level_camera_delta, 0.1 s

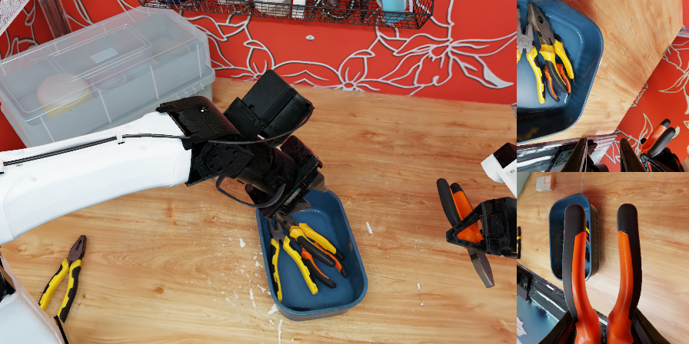R 299 516 298, -48 81 33, 87 47 12, 46. L 86 515 370, 60 77 20, 65 -62 44, 31. Camera 724, 1 78 63, 100 -1 0

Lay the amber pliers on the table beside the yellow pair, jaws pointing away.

R526517508506496485456 L487544494484492527501
